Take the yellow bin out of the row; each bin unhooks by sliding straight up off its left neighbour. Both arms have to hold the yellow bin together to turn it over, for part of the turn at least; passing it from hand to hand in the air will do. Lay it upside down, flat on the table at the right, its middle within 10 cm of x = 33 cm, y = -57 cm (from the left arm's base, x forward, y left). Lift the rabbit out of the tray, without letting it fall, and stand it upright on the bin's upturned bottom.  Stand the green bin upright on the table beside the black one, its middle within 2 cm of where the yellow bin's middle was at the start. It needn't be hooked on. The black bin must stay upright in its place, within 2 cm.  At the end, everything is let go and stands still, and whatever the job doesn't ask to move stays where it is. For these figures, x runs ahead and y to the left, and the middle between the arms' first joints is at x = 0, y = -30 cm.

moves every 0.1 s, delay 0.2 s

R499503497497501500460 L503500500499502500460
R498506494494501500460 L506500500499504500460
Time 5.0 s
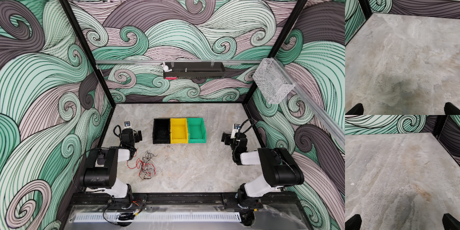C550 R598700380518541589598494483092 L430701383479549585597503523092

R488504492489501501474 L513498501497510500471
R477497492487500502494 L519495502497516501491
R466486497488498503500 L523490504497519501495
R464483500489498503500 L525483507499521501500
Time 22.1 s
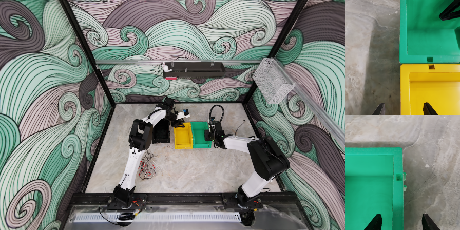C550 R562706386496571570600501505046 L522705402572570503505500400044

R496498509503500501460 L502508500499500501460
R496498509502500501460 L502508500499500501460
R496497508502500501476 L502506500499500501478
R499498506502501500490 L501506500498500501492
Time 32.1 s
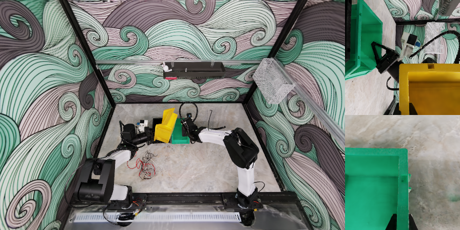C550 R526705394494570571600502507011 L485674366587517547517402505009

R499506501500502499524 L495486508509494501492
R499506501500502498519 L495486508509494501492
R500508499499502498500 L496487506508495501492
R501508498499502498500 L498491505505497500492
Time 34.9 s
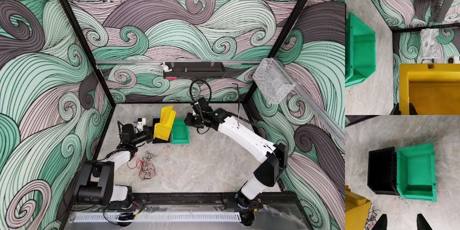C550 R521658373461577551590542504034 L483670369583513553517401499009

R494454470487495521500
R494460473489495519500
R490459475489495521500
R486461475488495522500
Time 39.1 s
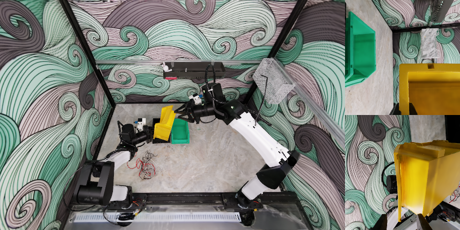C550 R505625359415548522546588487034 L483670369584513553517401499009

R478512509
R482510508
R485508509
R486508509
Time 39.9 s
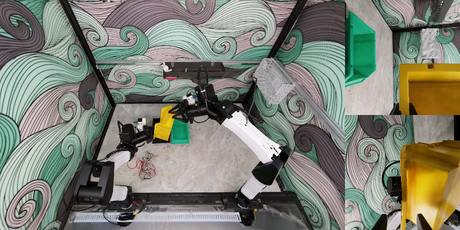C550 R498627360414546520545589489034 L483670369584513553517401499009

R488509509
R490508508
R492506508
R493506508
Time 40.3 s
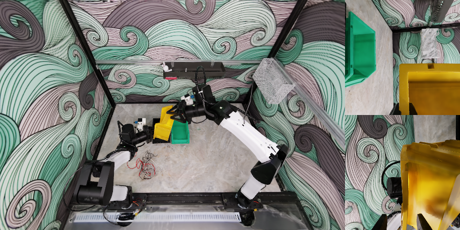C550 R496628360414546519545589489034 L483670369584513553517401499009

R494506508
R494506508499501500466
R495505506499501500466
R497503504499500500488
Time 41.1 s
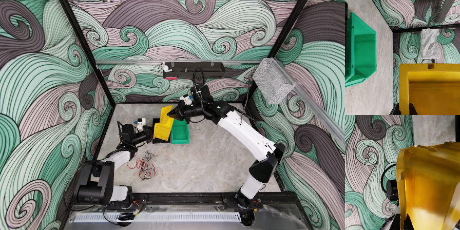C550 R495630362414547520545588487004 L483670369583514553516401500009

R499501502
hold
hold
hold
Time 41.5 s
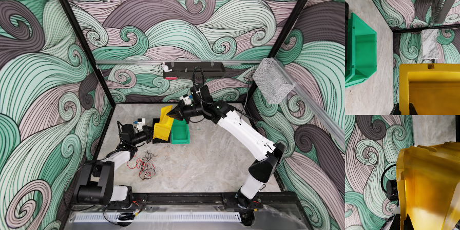C550 R495630362414547519545588487004 L483671369583514554517401500009

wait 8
L501498500501501500532
L500498500501501500532
L500498500501501500523
R501495499
R502493498
R502493498
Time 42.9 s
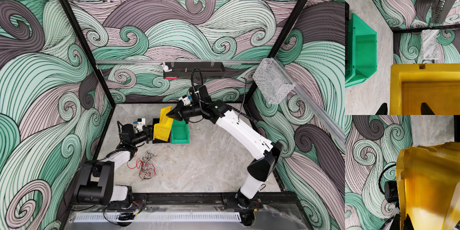C550 R494632362414548518546588486005 L483671369583514554517401500039

R502493498 L500498498
R502493498 L499498496500503500500
R503496497502500499496 L492498491500504500500
R504499497502500498496 L486497487499505500500
R509507495502497493496 L475498489500502502521
R514515492502495488496 L466500494499497504520
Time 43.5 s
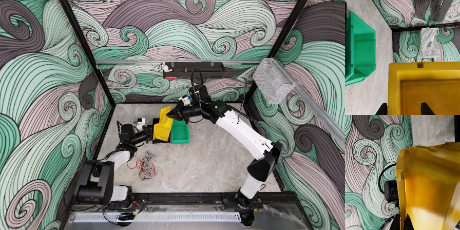C550 R494632363414548519546588487005 L482670368585513552516401498039

R522523489502492481496 L467499509501492509511
R527530488501490476496 L473496519504489512500
R531536490501489473496 L486490529507489516500
R534544492499490470496 L492489535509487518500
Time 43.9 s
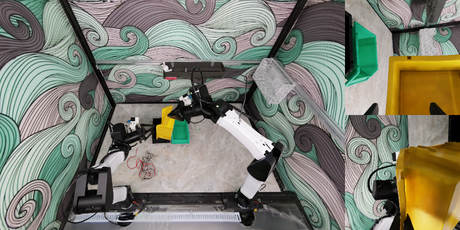C550 R496632362417553520553585496005 L474666368583513554520402493059

R529541491496492475496 L494496529506488515500
R530538489497492475496 L497500530505488516500
R532536488498492474496 L497502534505486517500
R528529490497493478496 L496502530504488515500
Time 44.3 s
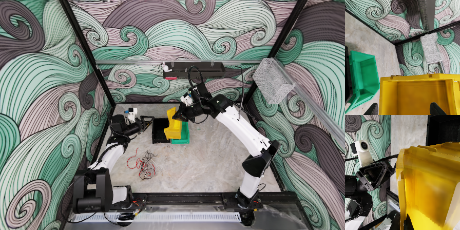C550 R502638362428567518569572506005 L473657376578516561534408480059

R529531490497493477496 L495497533507487516500
R532534490497492475496 L494495536508486518500
R529531489496494478496 L495499531505488515500
R531531489496494476496 L495496532507487516500
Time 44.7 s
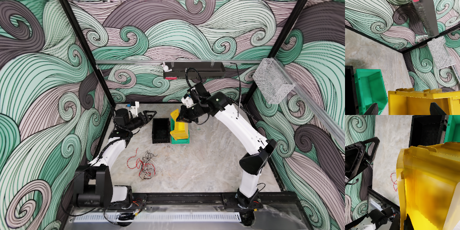C550 R507642362439577519579559515005 L474652384571519568547416474059

R533531489497493475496 L494495535508486517500
R528528489496494478496 L494497530506488515500
R530530488497493476496 L494494533508487516500
R531530488498493475496 L494493535509486518500
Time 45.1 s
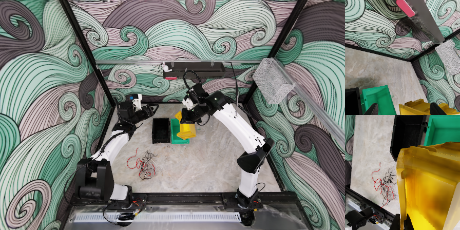C550 R512647363452585520587544523005 L477647393564520574560427468059

R528527488497494478496 L494496530507488515500
R530531486497493476496 L495494532508487516500
R534537485497493473496 L493492535509486518500
R531533484496494476496 L494494530507488515500
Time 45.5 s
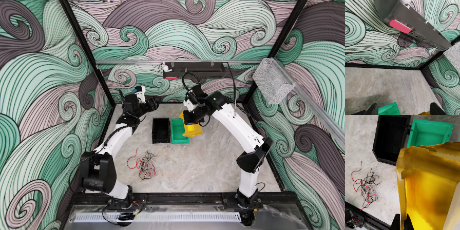C550 R517651365464590525591528530004 L478641401557518580571440464059

R536531484498494476496 L495492532508488516500
R540529485500493476496 L494492534509487518500
R536523484499494479496 L494494530507488515500
R537522486500494479496 L494495530508488515500
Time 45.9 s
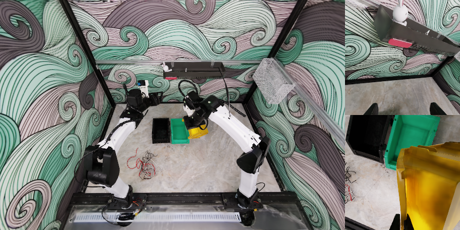C550 R523661364480595525593510535004 L480635410549516586580454462059

R539523487502493478496 L494495531508487516500
R539523485501494479496 L494494530508488515500
R541525486501494477496 L496492531508488515500
R541526488502494477496 L495492531508488516500
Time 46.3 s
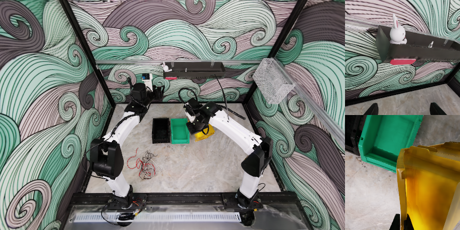C550 R531669364495596528591493541004 L482629418543511590588470462059

R540524487501494478496 L495492530508488514500
R542525487501494476496 L496497530506489513500
R543525489502494475496 L497500531504489512500
R541522488501495477496 L497501529503490510500
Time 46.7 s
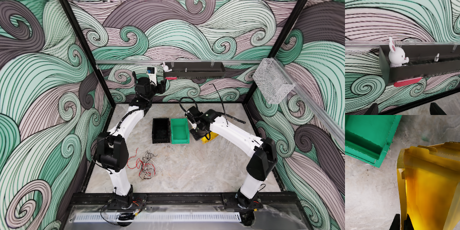C550 R539678363508594533586476546004 L484623427537506593592486464059

R542524488501495476496 L497502527502491507500
R543524489502494475496 L497503526501492505500
R542521488502495476496 L497503523500493504500
R541523487501495477496 L496504519499494503500
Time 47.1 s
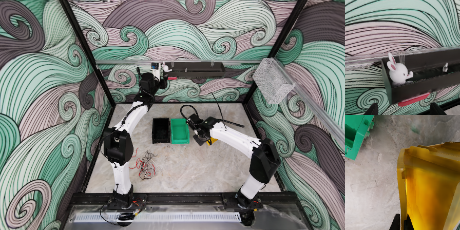C550 R547688362521590538578461549004 L486620434533501594594496467059

R538523487500496478496 L495505514498494502500
R535521487499497480496 L494505512498494501500
R530520486498498483496 L494508510497495501500
R526519487497499485496 L494511508497495501500
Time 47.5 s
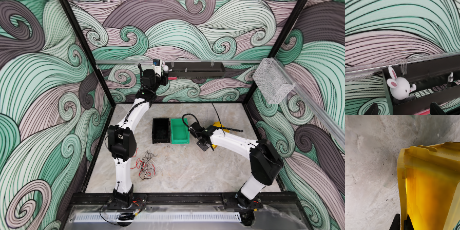C550 R555697361532584543568448551004 L487616439532498595595499468059

R524519485496499486496 L494514508496495501500
R523517485495500487496 L493514508496495501500
R522516484494500487496 L493514508496495501500
R521515484493501487496 L493514507496495501500
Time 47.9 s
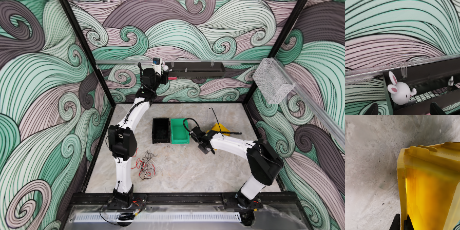C550 R558702361535581546565443551004 L487615439532497595595499468059

R521516483492501487496 L494512506496495500500
R522517482491501487496 L495508504497496500500
R523517481491501487496 L497504502
R523515480491501487496
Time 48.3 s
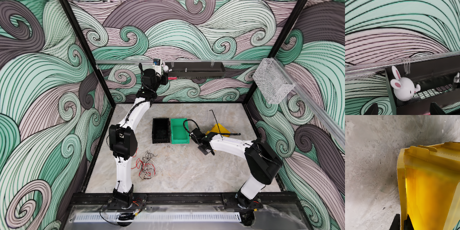C550 R558705361535581547565442550004 L486618441529500596596499471059

R523515479490501487496 L500497500
R522514479490501488496 L501497499
R521513479489501488496 L501498499
R521512478489501488496
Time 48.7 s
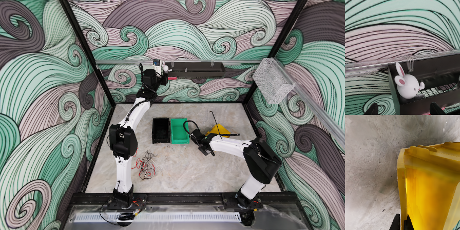C550 R559706361536580548563441550004 L485619441527501596596499473059

R520512478489501489496
R520512478489502489496
R520512479489502489496
R519511479490502490496
R517509480490502492496
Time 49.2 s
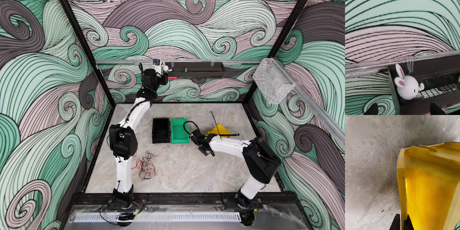C550 R560707361538579548562440550004 L485619441527501596596499473059

R515508481490501493496
R513507483491501494496
R509506486492501496496
R506505489494501498496
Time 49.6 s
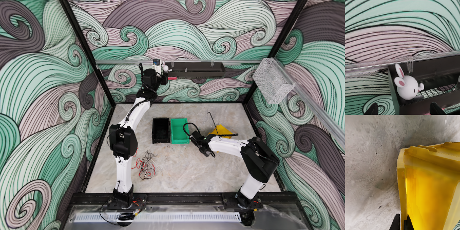C550 R562708359543578546559437551004 L485619441527501596596499473059

R503504493496501500496
R501503496
R500502497
R499502497
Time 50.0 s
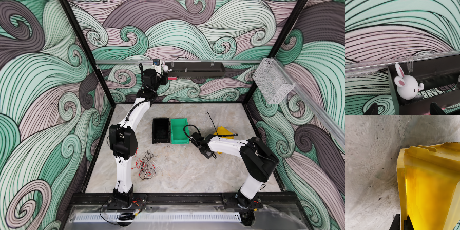C550 R564709357546578543557438553004 L485619441527502596596499473059

R499502497 L500498500
R500502498 L500497500
R500502498 L500498500
R500502498 L500497500
R499502498 L500498500
R499501498 L500498500
R499502498 L500498500
R499502498
R499502498499500501520 L499498500
R499502498499500501520
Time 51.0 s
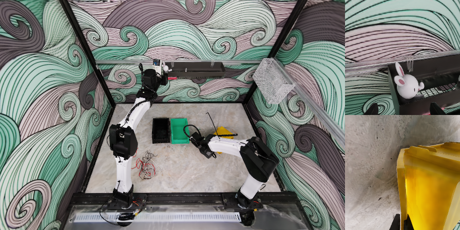C550 R564709357546578543557438553004 L485619441527502596596499473059

R499500499499499500515
R498492508504499499500
R497491511505499499500
R497491511505499499500
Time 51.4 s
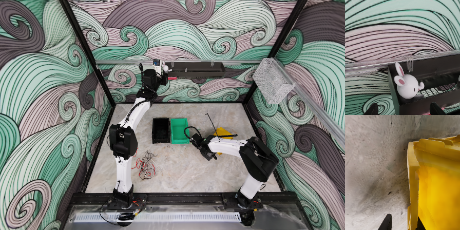C550 R565712353545581537559442556023 L485619441527502596596499473059

R498490509505499499500 L500500501
R500489505504500498500 L501502503
R499483499503501497500 L503505509
R497476494503501497500 L506508514
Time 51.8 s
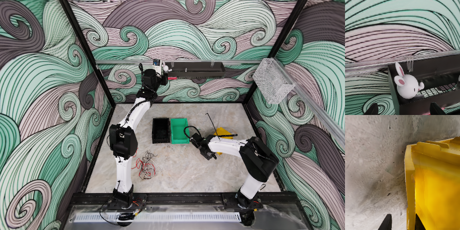C550 R564711354544581538559442556023 L485619441527501596596499473059

R492466493506502501500 L509510521501501500500
R491458492508503505500 L512513525
R499452494513507510500 L512512524501501500500
R505451496515510514500 L512510521
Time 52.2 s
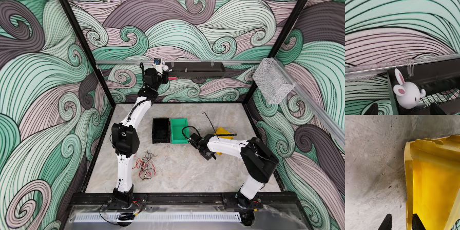C550 R562707352545581537559441555023 L487619445527499596596499473059

R514454497516512516500 L510511516499501501500
R519459498516513517500 L508511514
R526466498515514518500 L506515511498501501500
R529472499514513519500 L505518510497500501500
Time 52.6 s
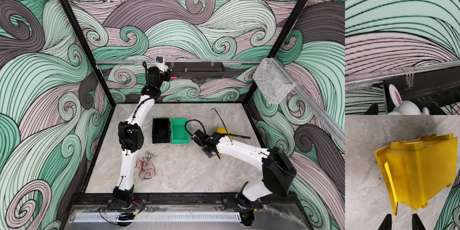C550 R563692351537581546571444542023 L489618452527493596596499473059

R532479501515512520500 L504518508496500502500
R532482504516510521500 L504513506497501501500
R533488508516508520500 L503512504497501501500
R533491511517506519500 L503513504496500502500
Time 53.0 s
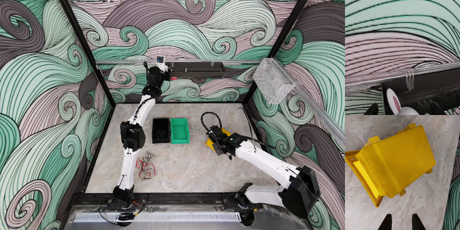C550 R575683350530580552586454522023 L490619454527492596596499473059

R520494513514502515500 L503514504496500502500
R519494514514501514500 L503514504496500502500
R522493517515502515500 L503516504496501502500
R522493515515502514500 L503515503496501502500
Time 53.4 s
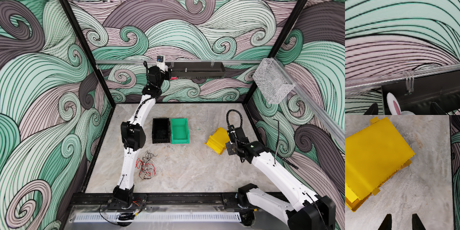C550 R588682349524579556594467505023 L490618454527492596596499473059

R524490515517502513500 L502512503497500501500
R524489517518502513500 L502512503497500501500
R525489517517502512500 L502512503497500501500
R524488517516502509500 L502512502497500501500
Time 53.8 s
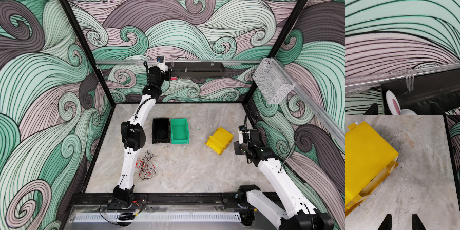C550 R599684350519578560598481493023 L490619454527492596596499473059

R519487516516501507500 L502511502497500501500
R518487515515501505500 L501511502497500501500
R516488513513501504500 L501511502497500501500
R510487514512499502500 L501511502497500501500
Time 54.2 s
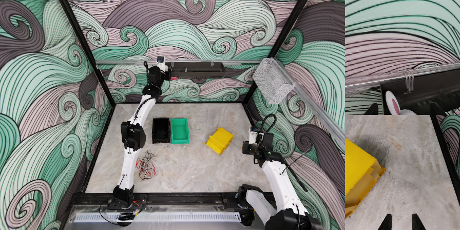C550 R609684350518575563598493481023 L490619454527492596596499472059

R508488513511498500500 L501511502497500501500
R508489511510498500500 L501511502497500501500
R510490510509499499500 L501510502497500501500
R510490510509500499500 L501511502497500501500
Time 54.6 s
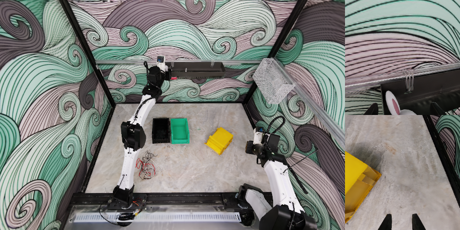C550 R613684351517573566597498477023 L490619454527492596596499472059

R509490510509499498500 L501510502497500501500
R508490509509499498500 L501510502497500501500
R507490509508499498500 L501510502497500501500
R506490509508499498500 L501510502497500501500
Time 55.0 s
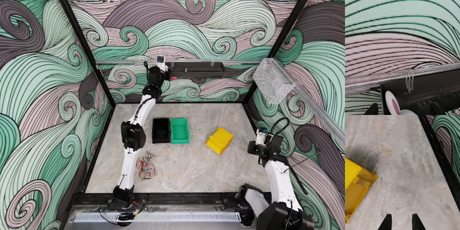C550 R616684350517573566597500474023 L491619454527492596596499472059

R504490510507498497500 L501510502497500501500
R503489510507498497500 L501510502497500501500
R503489510507498497500 L501510502
R503489510508498496500 L501509502
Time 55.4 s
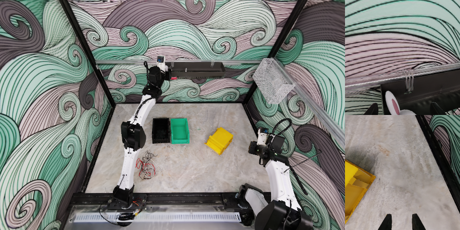C550 R617685350518573566596501473023 L491619454527492596596499472059

R503488510508498496500 L501509502
R502489509507498497500 L501508502
R502490507506498497500 L501508502
R501493505504499498500 L501508502
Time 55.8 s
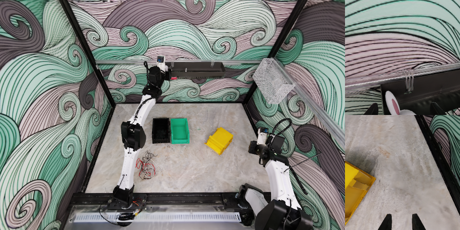C550 R618684351518571568596501473023 L491619454527492596596499472059

R501496502 L501508502
L501508502
L501508502
L501508502
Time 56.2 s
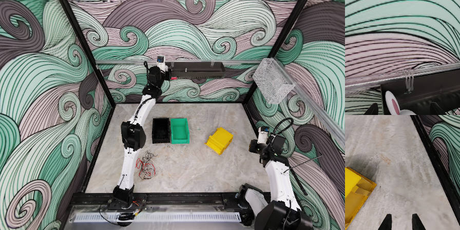C550 R618682353518568571597500475023 L491619454527492596596499472059

L501508502
L501508502
L501508502
L501508502498500501463
L501508502498500501463
L497508503498500501480
L502510502497502501493
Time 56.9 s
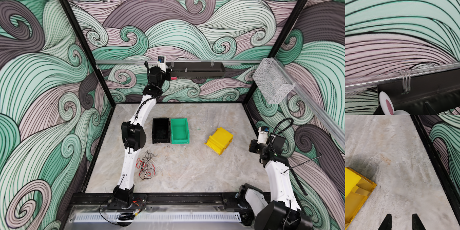C550 R618682353518568571597500475023 L491618454527492596596499472037

L502510502497502501493
L502510502497502501493
L502510502497502501488
L502509502497502501490
L502506501499501501490
L501503501500501500490
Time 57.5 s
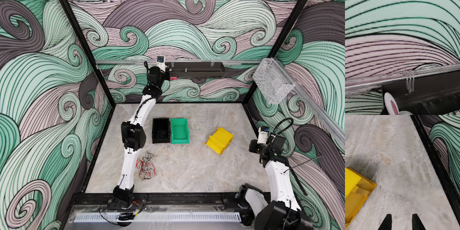C550 R618682353518568571597500475023 L490618454526491596596499474031

L502496500503502499490
L502490500505501499490
L501482498509501498490
L501473496512501496490
L501465494516501495490
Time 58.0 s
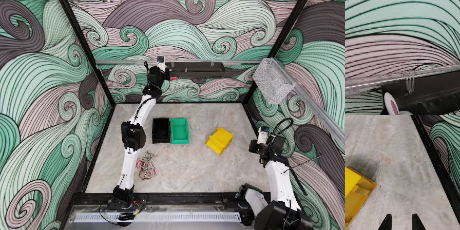C550 R618682353518568571597500475023 L490618454526491596596499473031

L500458491518501495490
L499451488521501494490
L499444484522502494490
L498438481524502493490
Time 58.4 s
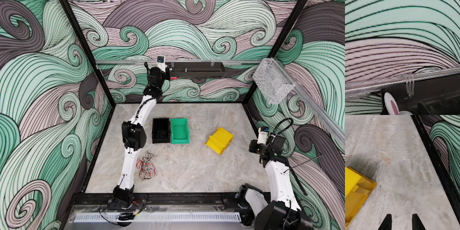C550 R618682353518568571597500475023 L491617455526487596596499474031

L497432478525502493490
L497428475526502492490
L496430475525502493490
L496431475523502493490
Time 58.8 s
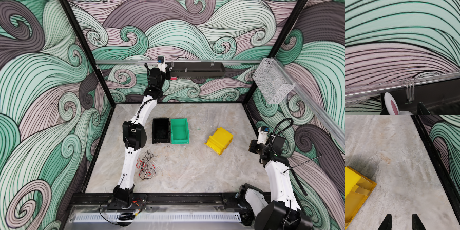C550 R618682353518568571597500475023 L491616455526482595596499474031

L496432474522502493490
L496432474522502494490
L496432474522502494490
L496432474522502494490
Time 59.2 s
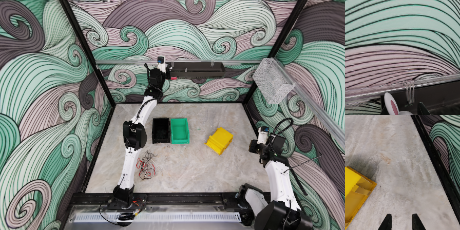C550 R618682353518568571597500475023 L491616455525480595597499474031

L496428473523502493490
L495431474522501493490
L493437476520501493490
L491448480517500494490
L489454483515499495490
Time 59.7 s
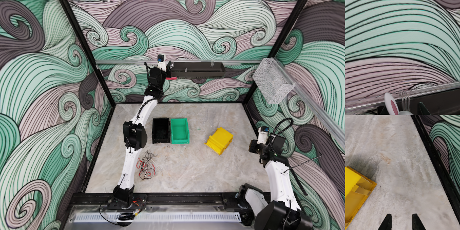C550 R618682353518568571597500475023 L493609453527473592596499472031

L489455483514499495490
L489456483514499495490
L489456483514499495490
L489456483514499495490
L489456483514499495490
L490459484513499495490
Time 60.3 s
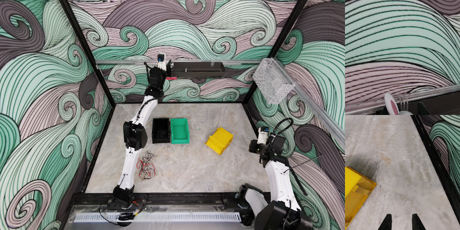C550 R618682353518568571597500475023 L493608453527471592596499471031

L491463486511499496490
L492469487509499497490
L494477490506500498490
L496488494503500499490
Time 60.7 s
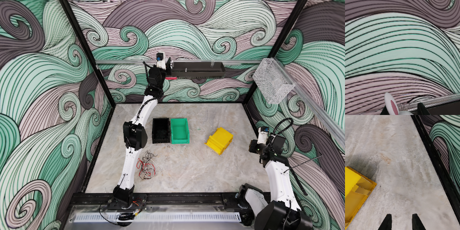C550 R618682353518568571597500475023 L492602451526463589596499471031

L498495497
hold
L500505502
L501507504
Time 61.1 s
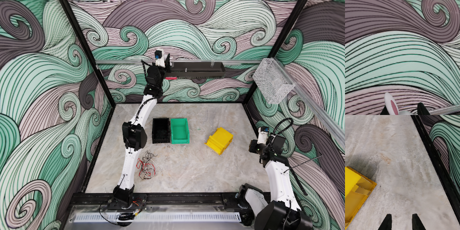C550 R618682353518568571597500475023 L491596448526458587596499471031

L501508504
L501507504
L501507504
L501507503
L501507503
L501506503
L500505503
